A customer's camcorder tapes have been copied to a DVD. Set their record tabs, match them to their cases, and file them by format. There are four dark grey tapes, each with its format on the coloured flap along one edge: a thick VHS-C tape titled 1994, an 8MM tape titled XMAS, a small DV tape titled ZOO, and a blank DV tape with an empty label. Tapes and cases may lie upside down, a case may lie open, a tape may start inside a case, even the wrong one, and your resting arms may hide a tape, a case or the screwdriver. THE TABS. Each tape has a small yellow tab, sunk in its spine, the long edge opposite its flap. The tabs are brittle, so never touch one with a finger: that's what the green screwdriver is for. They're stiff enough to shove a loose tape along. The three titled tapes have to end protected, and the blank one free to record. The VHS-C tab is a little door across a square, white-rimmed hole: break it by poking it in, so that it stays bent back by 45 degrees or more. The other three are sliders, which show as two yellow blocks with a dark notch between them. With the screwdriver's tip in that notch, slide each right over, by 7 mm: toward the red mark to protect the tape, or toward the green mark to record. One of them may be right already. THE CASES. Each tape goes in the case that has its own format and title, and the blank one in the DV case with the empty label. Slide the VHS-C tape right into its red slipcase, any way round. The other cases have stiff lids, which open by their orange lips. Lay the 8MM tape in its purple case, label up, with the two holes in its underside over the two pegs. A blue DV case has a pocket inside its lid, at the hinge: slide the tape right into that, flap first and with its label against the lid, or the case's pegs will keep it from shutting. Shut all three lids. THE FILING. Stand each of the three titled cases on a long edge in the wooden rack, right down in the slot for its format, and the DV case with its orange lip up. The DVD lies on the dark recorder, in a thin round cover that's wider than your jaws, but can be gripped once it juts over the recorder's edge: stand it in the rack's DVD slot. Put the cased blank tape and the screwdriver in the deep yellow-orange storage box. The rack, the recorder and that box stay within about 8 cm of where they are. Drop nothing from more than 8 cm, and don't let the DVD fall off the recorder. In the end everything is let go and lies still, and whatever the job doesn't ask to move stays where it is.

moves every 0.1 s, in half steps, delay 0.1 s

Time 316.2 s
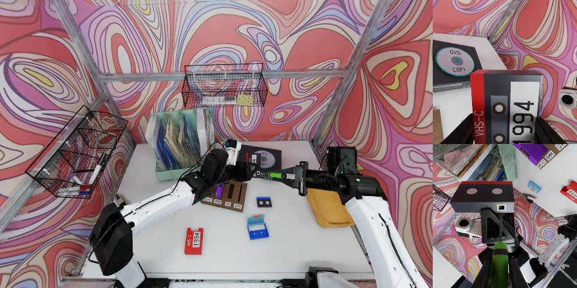C546 R545631338415535539490562422016 L532644357581532548557440444058

hold
hold
hold
R509492493 L499524490486492505490
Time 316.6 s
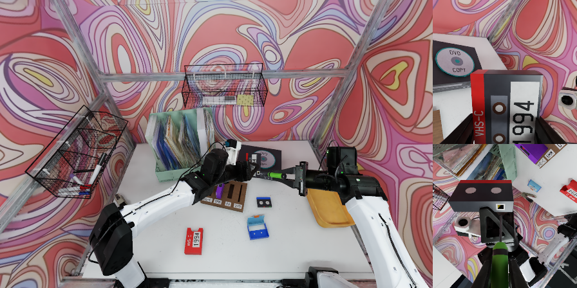C546 R544631338415535539490562422016 L532644357581532548557440444058

R521482484502500498490 L496550482471482511490
R538502501513502485490 L485586463452464522490
R548532522523504470490 L475612444439452531490
R566576546534504449490 L450628428435440542490
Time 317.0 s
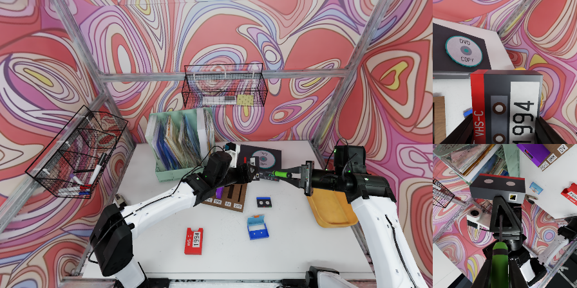C546 R549628337417535542490567426015 L532650355574543551565436459058

R584604565540506432490 L425634424436430550490
R605626571543504416490 L405644426439424556490
R619632572544502406490 L397650427441422557490
R630628565543496398490 L401666428437424560490
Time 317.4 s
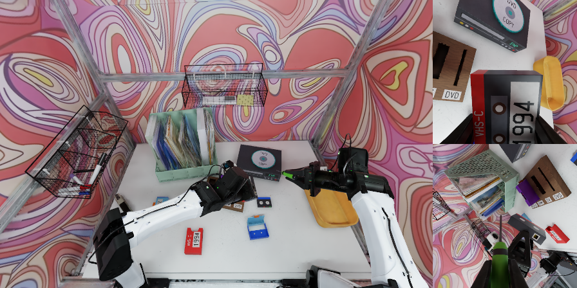C546 R561641345430548552510579440016 L526664342549570551582443499058

R637626556539492392490 L403684428433426560490
R642622544530486389490 L397686419431424564490
R647622533524482387490 L388672407434422568490
R652618517514476386490 L396636413447432563490
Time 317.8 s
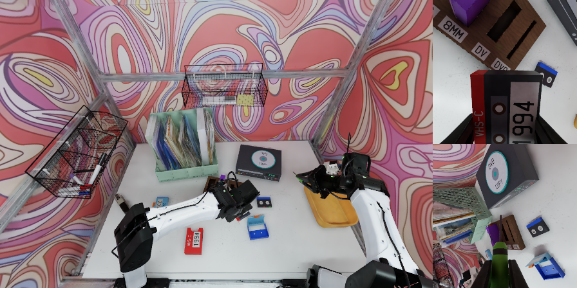C546 R580658352456566561549575455016 L518686333516592537585469542058

R657616504504474385490 L403608418457442556490
R658610490494470386490 L418586437470462545490
R657610478484466387490 L432574452479476536490
R630600475482470405490 L445566463485488529490
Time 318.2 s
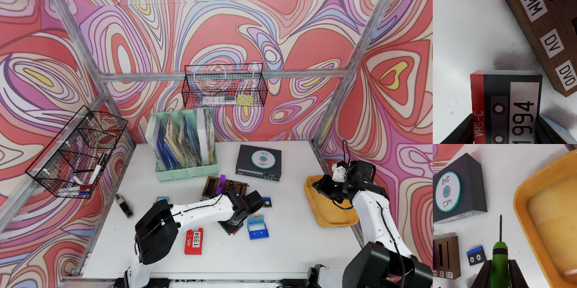C546 R604677351490580559587535466016 L511700326493598521573491568058

R602588477481476423490 L447566466486494527490
R567574484485484447490 L447562466486498527490
R546566494491490465490 L449554466486500527490
R530564497494496478490 L449546468488500527490
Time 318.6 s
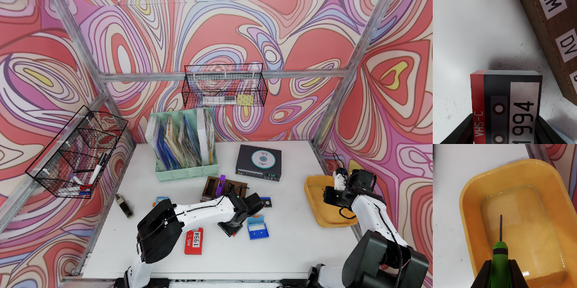C546 R615688347507585552597507476016 L511703326493598520571491569058

R522566500497500486490 L449542468488500527490
R518566500497504490490 L447542466486500529490
R516564501499504492490 L445542467486500529490
R514556501499504494490 L449536470488500527490
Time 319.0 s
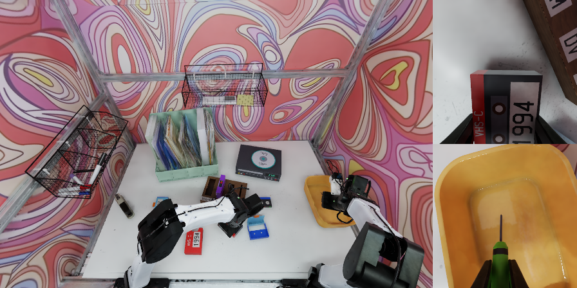C546 R616697347509585551597503477016 L510705325490598519572494570058

R514548501499504494490 L458522478492500521490
R512532501499506494490 L473504486495500512490
R510524499499506494490 L481502492497500508490
R508518497500506496490 L490500495499500506490
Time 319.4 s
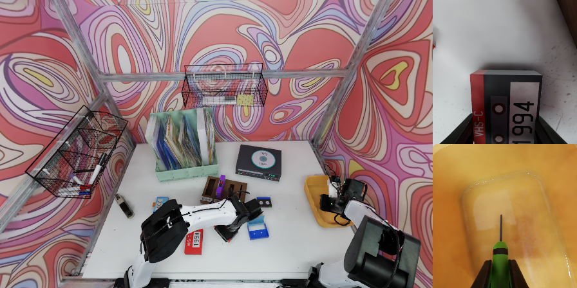C546 R617701348510585552597502477016 L506708322483597516572501570058

R506518495498506496490 L494502499
R505518494496504498490
R503520492496504498490
R503518492496504498490
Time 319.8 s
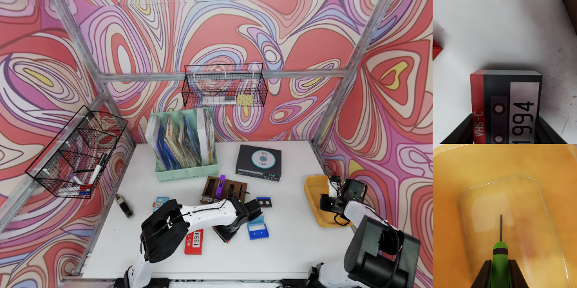C546 R617701348511584553597501477016 L504708322481597515572503570058

R501512494
R502504498
hold
hold
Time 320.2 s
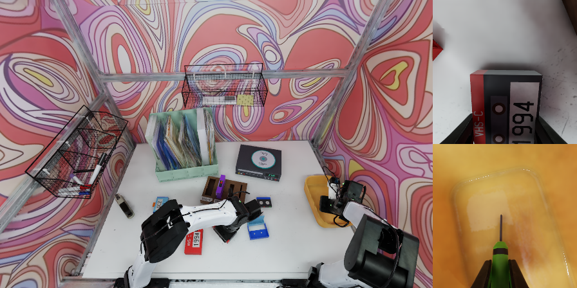C546 R618703347513585551597500476016 L504708322481597516572503570058

hold
hold
R498500498498500502514 L502500500500500500527
R500500500498500502513 L502500500500500500527
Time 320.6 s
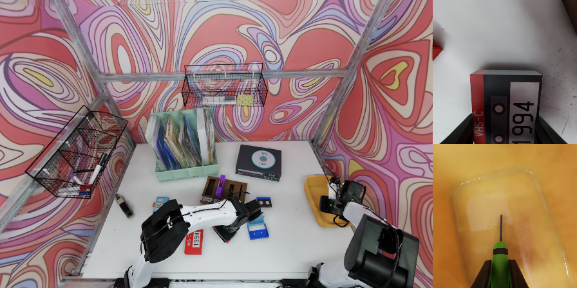C546 R618703347513585551597500475016 L504708322481597516572503570060

R500500500498500502511 L502500500500500500523
L504494502
L506490503
L506490503
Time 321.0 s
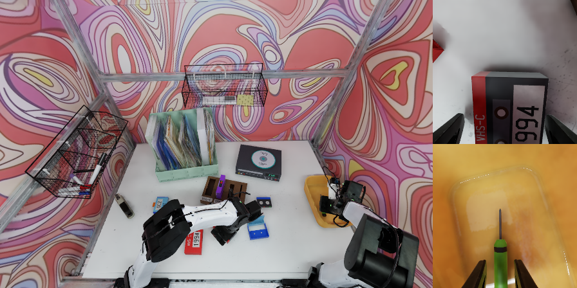C546 R618704347513585551597500475027 L504709321479597515572505569084

R500496502 L506490503
R500494504 L506490503
R498478500 L506474501
R495462494 L508458499
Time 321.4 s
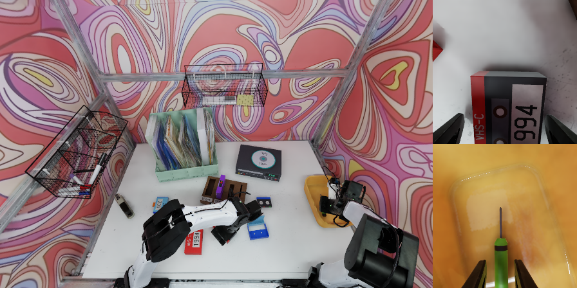C546 R618704347512586550597500475027 L504709322479597515572505570084

R497436488504500498500 L504434500496508496500
R499414486508500497500 L500418498490514495500
R508398503515498493500 L490418501473542490500
R515396515519498488500 L480426502459566488500
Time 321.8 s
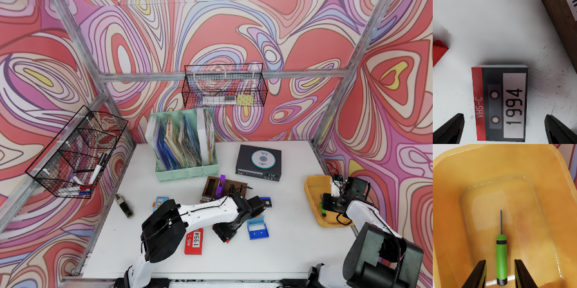C546 R618692346514583553597500475027 L507699322483598514576504565084

R521382530525498484500 L473440508454586480500
R523366538532498479500 L474448504454598474500
R526344540538498475500 L484446499461608463500
R523336536540498474500 L492440497466612455500
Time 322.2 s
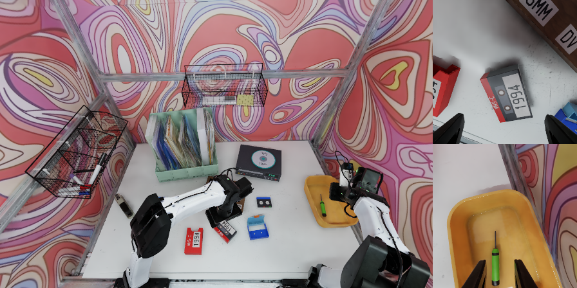C546 R622676352520575563596496474027 L501692326492600499593508537084

R516354527534498477500 L496434500475612446500
R510378517528498479500 L498430502483612439500
R503426508517498486500 L498430504492610434500
R500460500509498493500 L502432504500610430500
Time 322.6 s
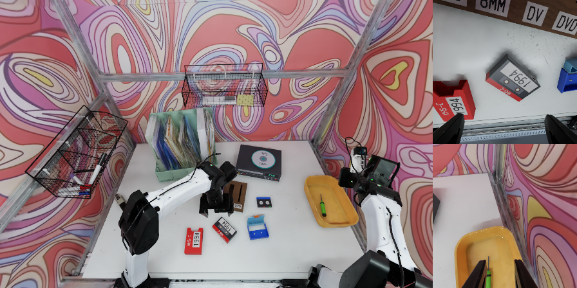C546 R626654357528560575596490473027 L497684329512598483598485484084

R500478498506498495500 L506444503508610429500
R498482498506498495500 L508456503514612431500
R498480500506498495500 L512478503518612432500
R498480500505498494500 L514496503520612434500
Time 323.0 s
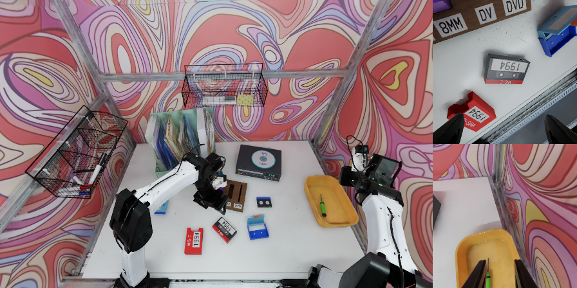C546 R625654357528560575596490473027 L495679331527593475576463446084

R498480500506498495500 L514518501523612436500
R498482500506498495500 L514538499523612440500
R500488502 L512556499521610440500
R502494504 L510560501523608436500
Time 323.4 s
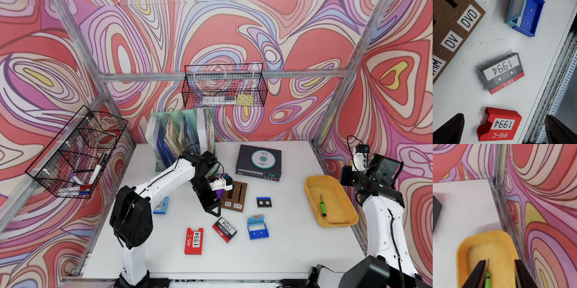C546 R625652356528559576596489473027 L494682332535587466521457412084

R502496504 L510556501526604429500
R502498504 L508552501528600425500
L510548499529596421500
L510548499529594419500
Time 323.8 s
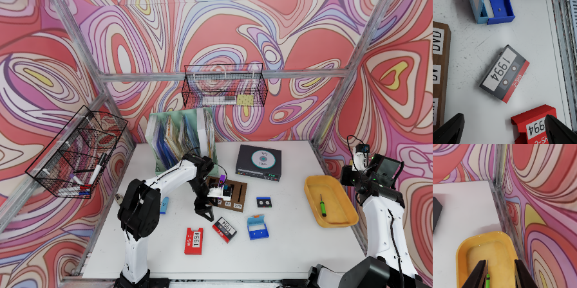C546 R625651356528558576596488473027 L493690333539582458473466410084

L510542497528580427500
L510534497524566434500
L512518495516544450500
L514508497507526463500
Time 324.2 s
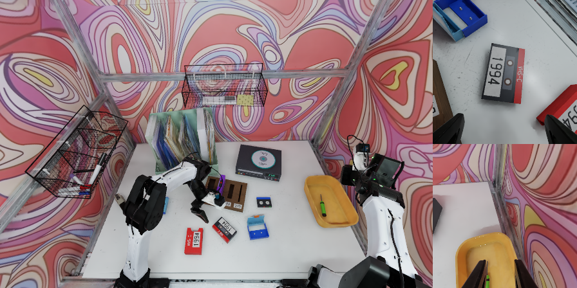C546 R625651357528557577596488473027 L492696333544576452435490425084

L514506495500512476500
L512504495496506482500
L510504495495502484500
L510504495493500487500
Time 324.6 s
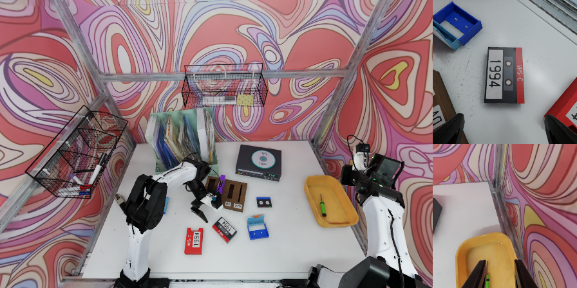C546 R625651357529557577596488473027 L493696333545575451428498431084

L508506495493498489500
L506504495495498492500
L504500498
hold
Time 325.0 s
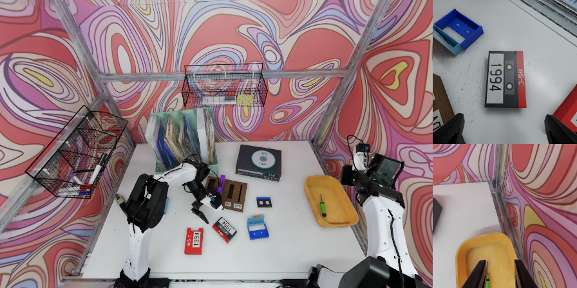C546 R625651357529557577596488473027 L494697333549571449428500431084

hold
hold
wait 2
L507518487
L514538477500502502500
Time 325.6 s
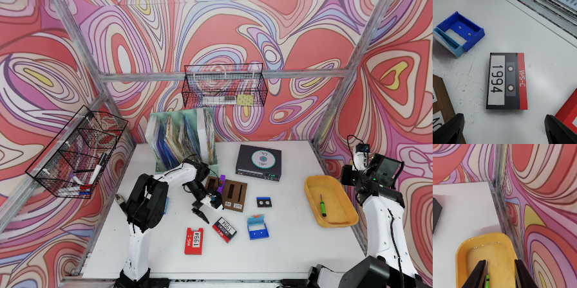C546 R625651357528557577596488473027 L494697333550570449428501430084

L520550472
L526548478
L527542486
L523538490
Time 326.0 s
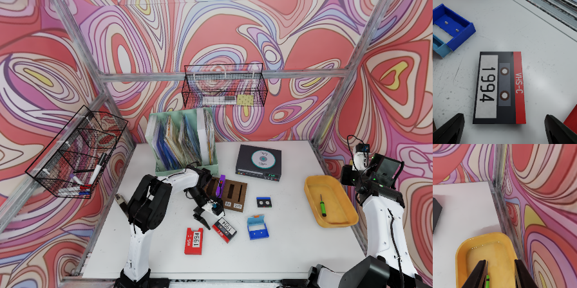C546 R625651357528557577596488473027 L495704328549570448427500431084

L516524497
L512514499
L510506499
L508504497
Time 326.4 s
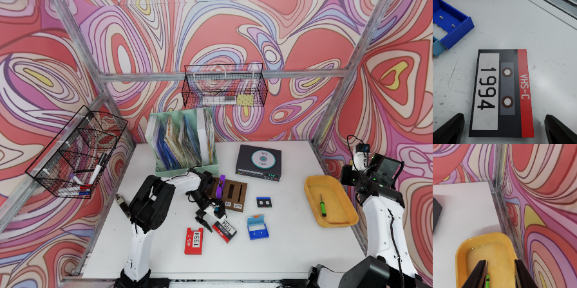C546 R625651357528557577596488473027 L497708328549571450428501431084

L506504495
L505504494
L503504494
L502502496
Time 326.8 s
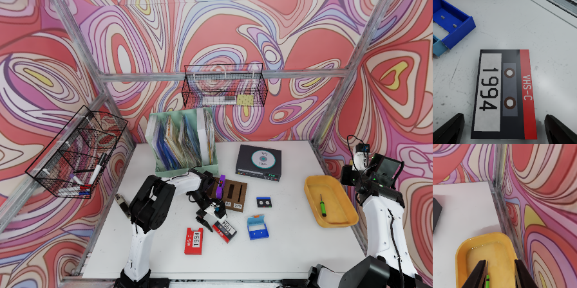C546 R625651357528557577596488473027 L498708328549571450428501431084

hold
hold
hold
L500500500500500500460
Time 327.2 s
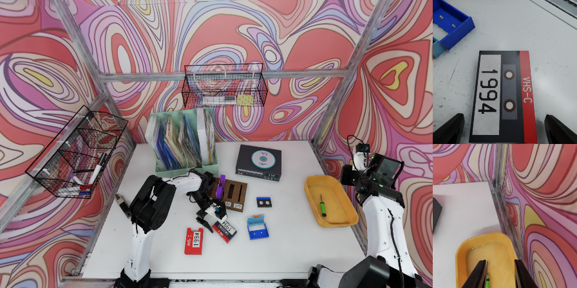C546 R625651357528557577596488473027 L498708327549571449428501431084

L500500500500500500460
L500500500500500500460
L500500500500500502460
L500500500500500502460
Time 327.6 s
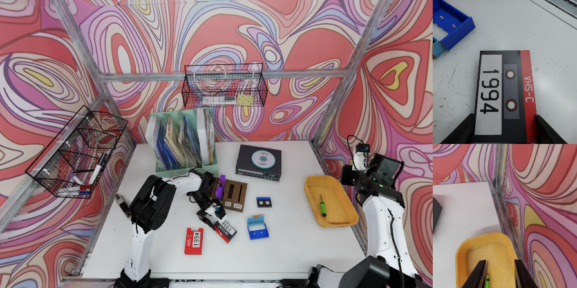C546 R625651357528557577596488473027 L498708327549571449428501431058

L500500500500500500460
hold
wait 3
R473506518497496508540 L500482500
R449512539495492514540 L500462500
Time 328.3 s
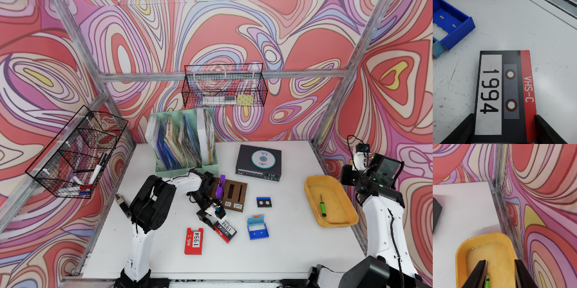C546 R625651357528558577596488473037 L498708327549571449428501431058

R413518560490488525540 L484438495495488506490
R390512572487486531523 L469416495491476509490
R378508569485490533513 L444394481481456518490
R373512559481494536500 L421382465474438526490
